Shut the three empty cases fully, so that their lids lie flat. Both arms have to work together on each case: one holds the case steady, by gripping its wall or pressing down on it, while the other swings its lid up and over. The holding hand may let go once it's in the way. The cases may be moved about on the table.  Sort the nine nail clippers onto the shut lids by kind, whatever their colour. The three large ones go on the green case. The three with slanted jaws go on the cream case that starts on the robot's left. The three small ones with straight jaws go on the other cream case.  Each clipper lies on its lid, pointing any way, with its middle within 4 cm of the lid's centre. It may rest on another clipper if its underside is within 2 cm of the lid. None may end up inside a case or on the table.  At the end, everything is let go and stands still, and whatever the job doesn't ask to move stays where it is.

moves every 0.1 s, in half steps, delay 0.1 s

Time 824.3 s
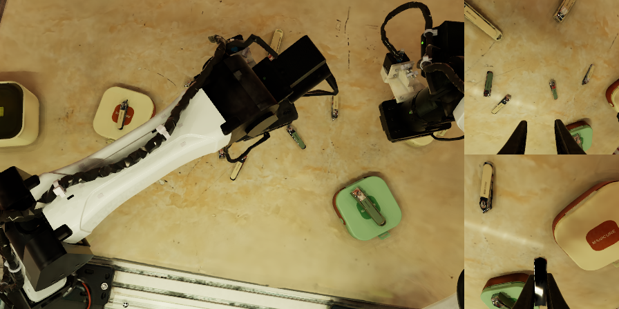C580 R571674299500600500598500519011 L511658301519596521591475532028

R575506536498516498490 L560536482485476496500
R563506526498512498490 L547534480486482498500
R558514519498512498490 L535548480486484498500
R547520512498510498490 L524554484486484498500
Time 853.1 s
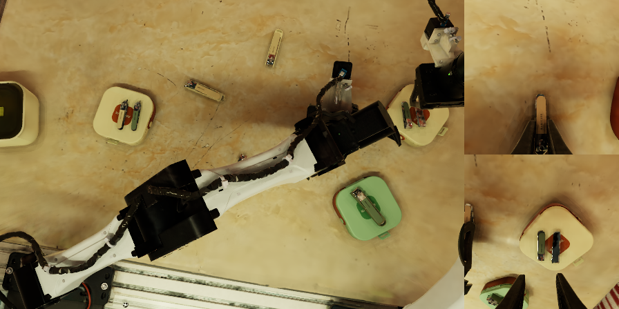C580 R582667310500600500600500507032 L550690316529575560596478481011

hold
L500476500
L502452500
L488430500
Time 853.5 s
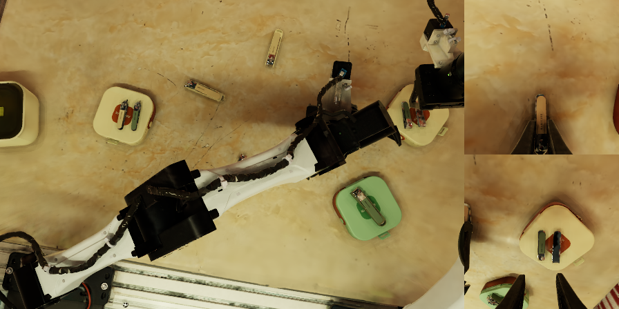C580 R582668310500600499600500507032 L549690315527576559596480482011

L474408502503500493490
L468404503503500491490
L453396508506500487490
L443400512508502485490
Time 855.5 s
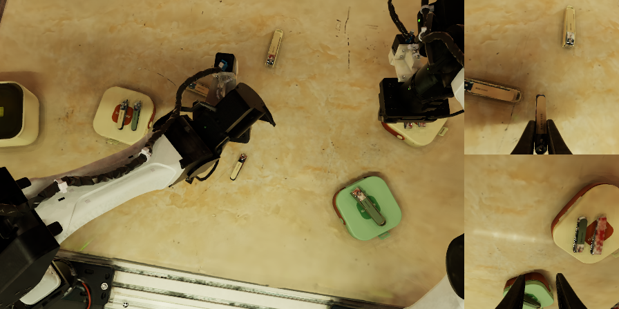C580 R568670304500600496600500501032 L496679313523580555597483483011

R418482482506520499500 L440458504511508484490
R431480487506514501500 L457456511514506485490
R431478487508516501500 L464454512516506485490
R430480483508520501500 L459458509514508485490
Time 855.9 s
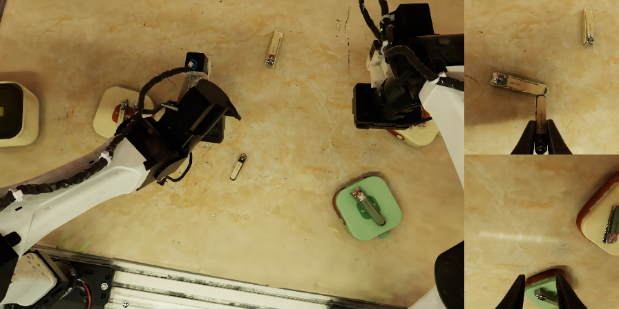C580 R556670301501600496600499495032 L485678312525580555597482483011

R417482478506522501500 L440464504512508486490
R431480485506516501500 L453462510514506485490
R429482486506518501500 L459460511516508487490
R430482482506520501500 L457462509514510487490
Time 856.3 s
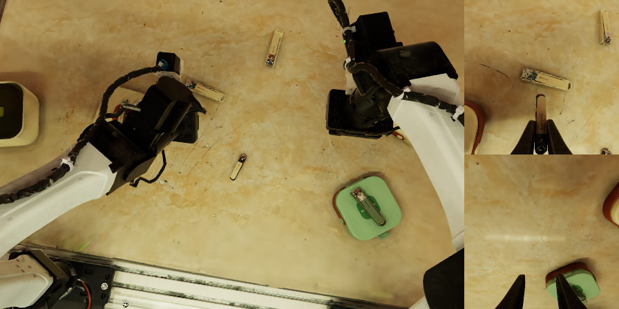C580 R545670298501600496599498488032 L474678312525580554597481483011

R419482477506522501500 L440464506514510487490
R432480481506518501500 L455464510514508487490
R430480482506518501500 L459464507514510489490
R430482482506520501500 L456468505514510489490
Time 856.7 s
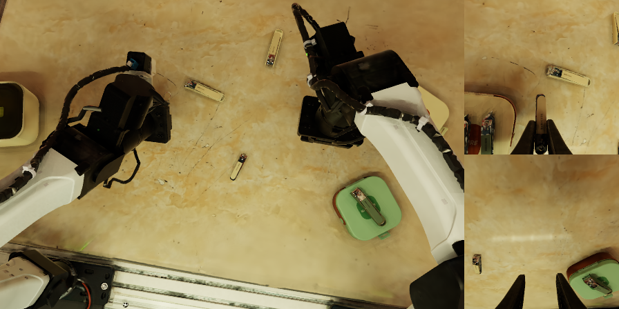C580 R534670294502600496598498481032 L463677312527580554596479483011

R419482479506522501500 L438472504515510491490
R433480485506518501500 L454470506515508491490
R431482485507518503500 L458474505515512491490
R427484488507520503500 L452480502513512492490
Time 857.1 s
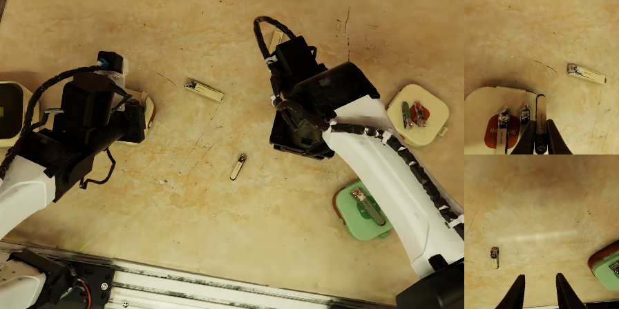C580 R523670290502600497597497474032 L452676312527579555596478483011

R414488486504520501500 L433486501511512494490
R429490490504516501500 L454482504513510494490
R431508487502516500500 L472490501513514496490
R442522483498516498500 L480500499513514496490
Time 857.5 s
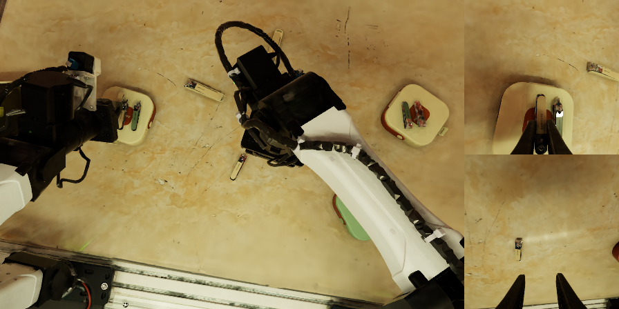C580 R512668288500600500595500467032 L440677312528579555596477484011

R441528486498516498500 L476502500513512496490
R441524488500512500500 L475496510517510495490
R453512496502510502500 L492486515519510495490
R466514502502508502500 L505488515519510495490
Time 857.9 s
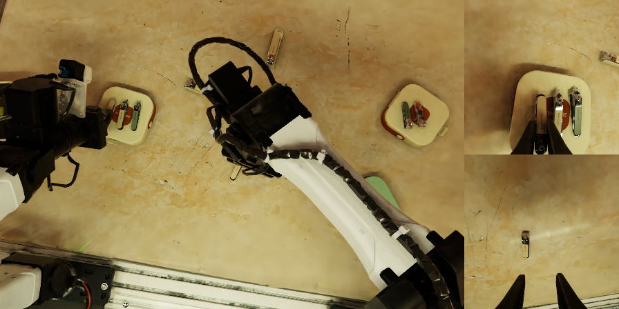C580 R505672284502600497592497462032 L435681309529580553596477483011

R475518506502508502500 L511492514517510495490
R476524504 L509498515515508495490
R478524500 L507498515513506496490
R479526495 L507496515515504495490
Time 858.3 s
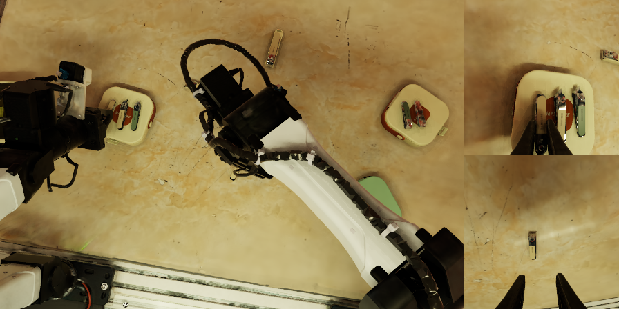C580 R503673285501600499591499458032 L435682309531579553595476480011

R483528493500502498500 L507494515515504495490
R485530492 L506496513515504495490
R486530492 L506498511513504496490
R489524494 L506498509511504496490
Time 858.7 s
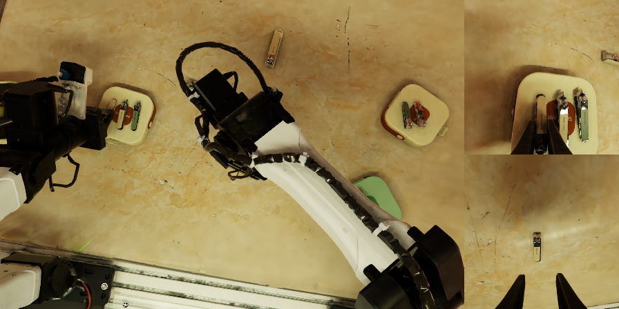C580 R501676285500600500590500457032 L435683310531578555595476479011

R493520493 L505496507510504496490
R493516495 L505496503508504497490
R495514493 L504496501508504499490
R495514493 L505496503508504499490
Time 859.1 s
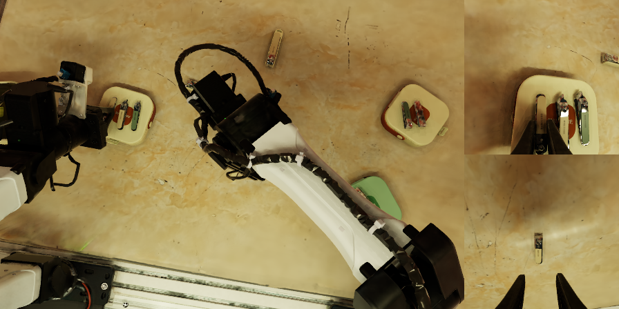C580 R500677285500600500590500456032 L435683311532577556595476479011

R495514493 L502496502506502499490
R495512495 L502496502
R497508496 L502496502
L502496502
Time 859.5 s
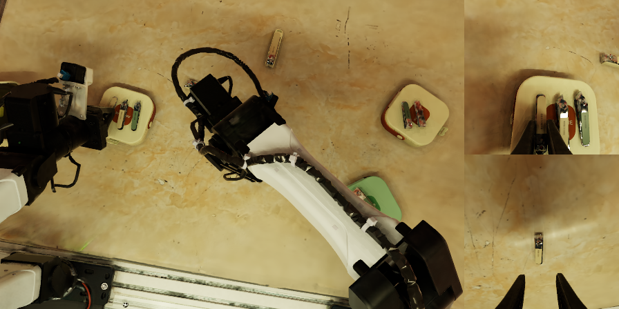C580 R500678284501600499590499457032 L435683311533576557594476477011

L502496502
L502496502
L502496502
L502496502
L500496502
L500496502
R500496502 L500496502
L500496502
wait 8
R498508502 L500500500500500500514
R496518501 L500500500500500500509
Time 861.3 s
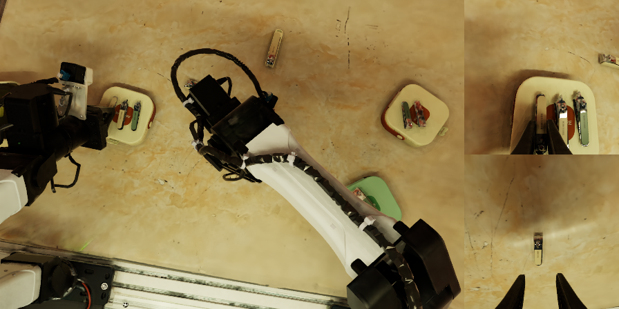C580 R500679284502600499590498457032 L435683311533575557594476477012

R496530501 L494482491500500500506
R499544496 L491466483
R501552494 L483446470491500506500
R501558494 L476438464478500514500
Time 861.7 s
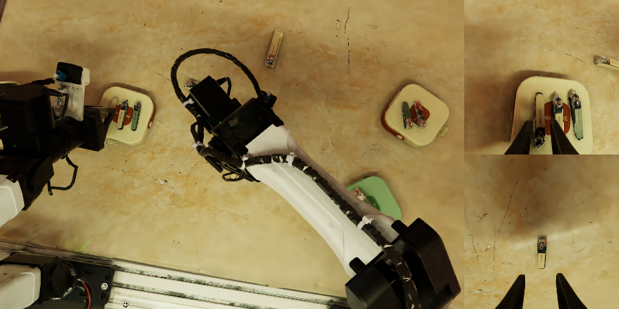C580 R499681285500600501590500457032 L435679310533574558594476477019

R499556494 L467436461465500522500
R499554494 L457444452456498530500
R501546494 L444462447447496533500
R501542494 L434476444441494536500
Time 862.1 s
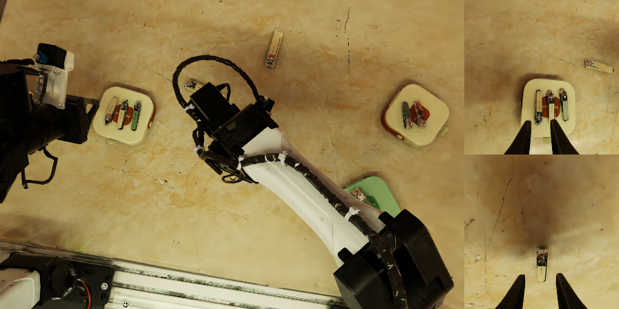C580 R499686285501600501590500457032 L432664309528580553596482478019

R503534493 L445498451452496528500
R503528491 L443516461454496526500
R505524491 L444522469457498523500
R506522489494502499500 L443512487463498522500
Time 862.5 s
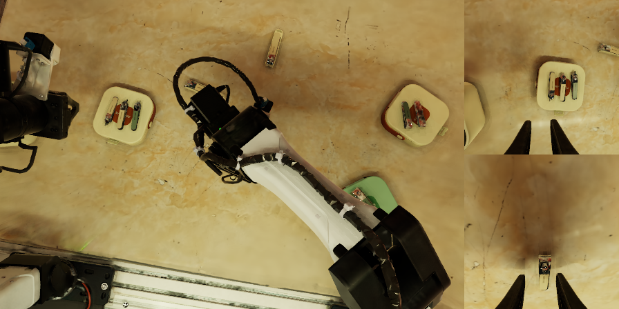C580 R498688285500600501590501457032 L425660305517591537598489482019

R506522489493502497500 L454506494473498519500
R506522487493500497500 L462508492478500516500
R504518489494500499500 L466510494480500514500
R503512491 L467510497482500511500
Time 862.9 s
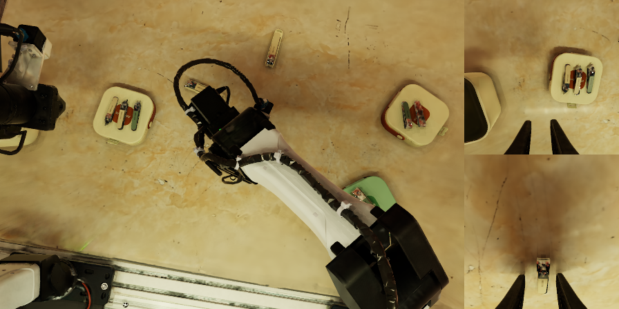C580 R499690285501600500590499457032 L419660306510596528598495484019

R499504496 L469510499484500511500
L471508499486500511500
L471508499485500509500
L472508501485498509500
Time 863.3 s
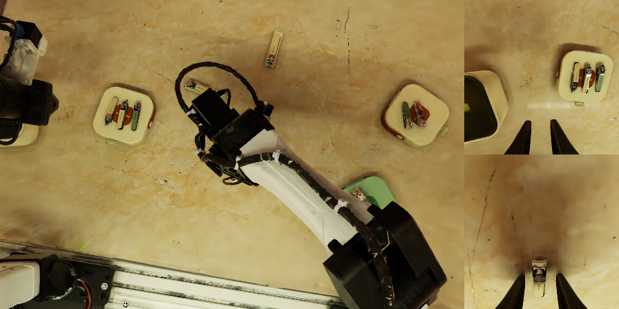C580 R499691284501600499590499457032 L416660307507597524599497483019

L477508498487498508500
L485508494489500506500
L488508492491500506500
L489508494490500504500
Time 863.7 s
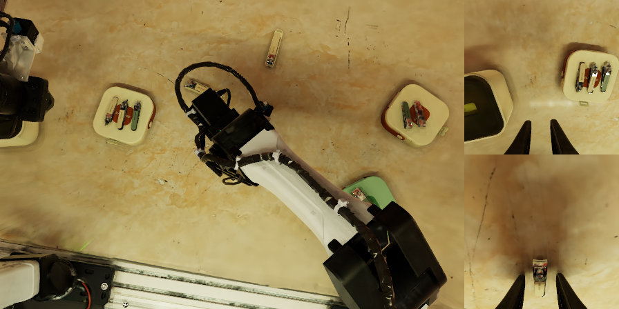C580 R499691284501600499590499457032 L414660308505597522599498484019

L489508496492498503500
L489508496492498503500
L491506495492498503500
L493504495
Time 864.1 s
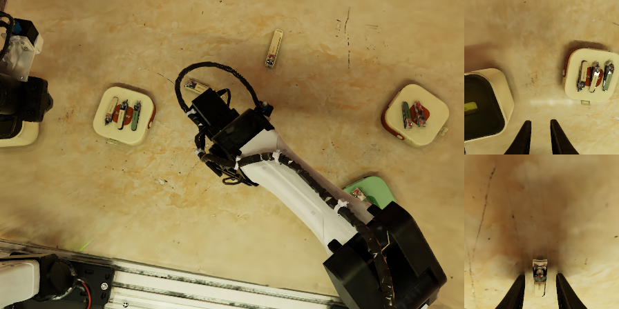C580 R499691284501600498590499457032 L414660307505598520599499484019

L497502496
hold
hold
hold
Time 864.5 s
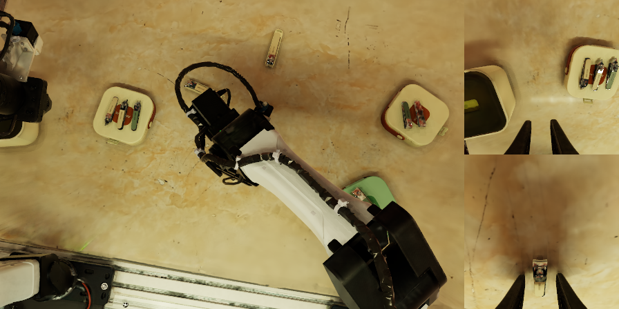C580 R499691284501600498590499457032 L413661307504598518599499484019

hold
R500500500502500500468
R500500500502500500468
R500500500500500500488
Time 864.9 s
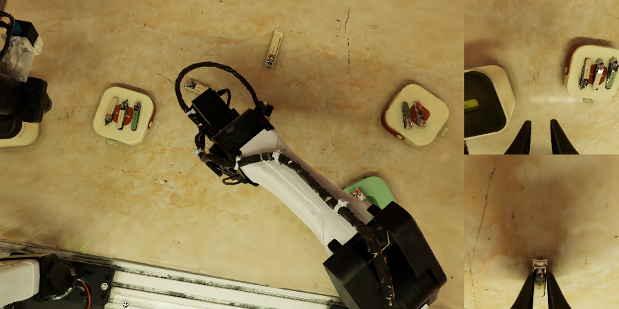C580 R499691284500600499590499457012 L413661307504598518599499484019

R502500500500500498490
R502500500500500498490
R502500500500500498490
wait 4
R500476502
R500454502
R517422507502496500490
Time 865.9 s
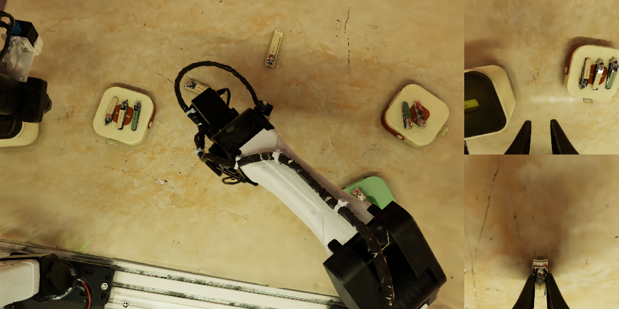C580 R499690284500600499590499457011 L413661307504598518599499484019

R536400508500492500490
R562404508500488500490
R582408516502486502490
R590424517504484501490
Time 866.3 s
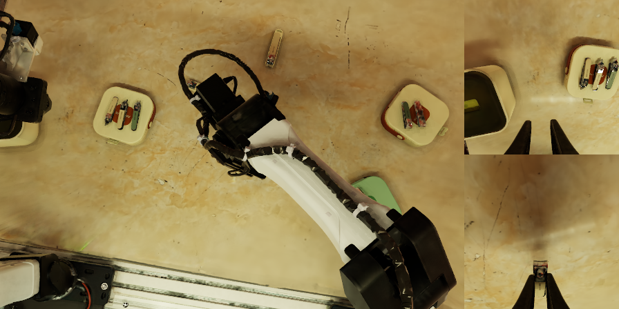C580 R503682286501600498591498459011 L413661307504598518599499484019

R592448515502482502490
R593468509500480500490
R592478507500478500490
R563478501502482502490
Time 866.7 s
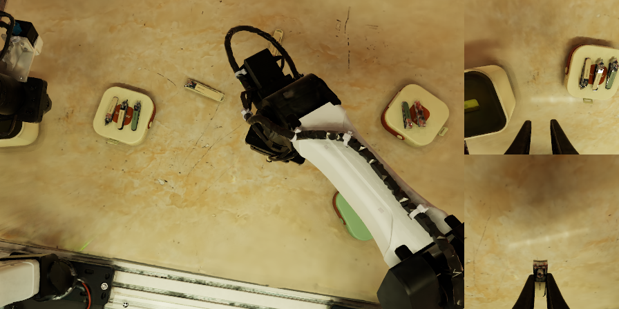C580 R517677291501600498593498463011 L413661307504598518599499484019

R562474506504480501490
R565474511505480503490
R578474515505478503490
R563476510505484503490
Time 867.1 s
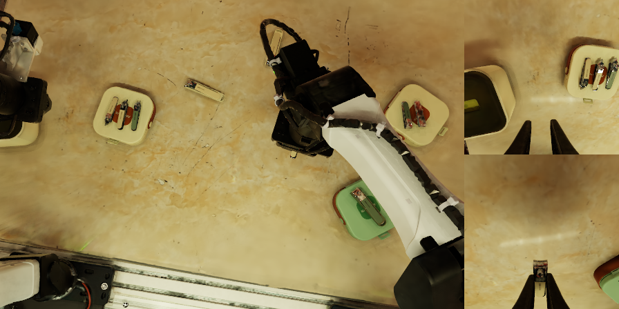C580 R528677293502600497595497470011 L413661307504598518599499484019

R563476510505482503490
R564476509507480503490
R575476514507478503490
R558476508507484503490
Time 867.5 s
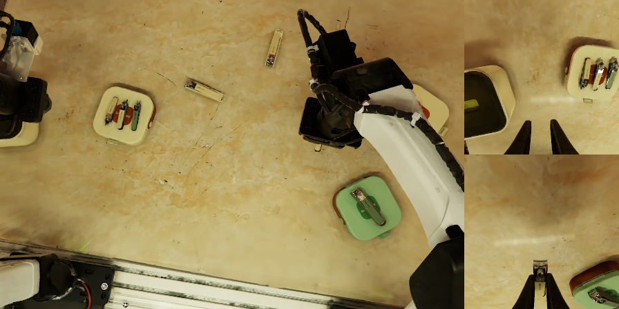C580 R539677296502600496597497476011 L413661307504598518599499484019

R561474512507484503490
R563476514507480503490
R574476518507478505490
R557476515507484505490
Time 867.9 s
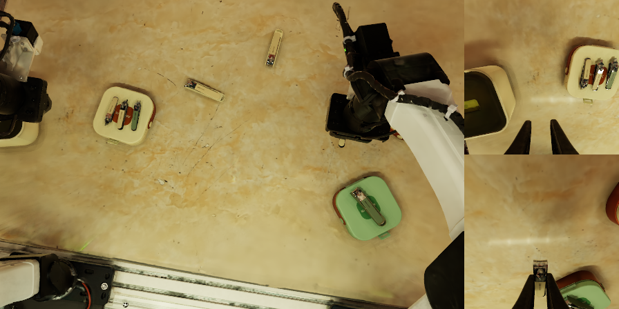C580 R550677298502600496598497481011 L413661307504598518599499484019

R558476519507482503490
R559476522507480503490
R569478525505478503490
R556488517503484504490
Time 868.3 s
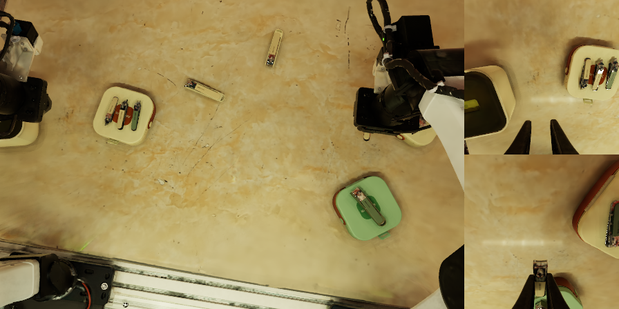C580 R561675302502600499599498487011 L413661307504598518599499484019

R559496512498484502490
R559500510498482502490
R570496518500480502490
R555494513501484504490
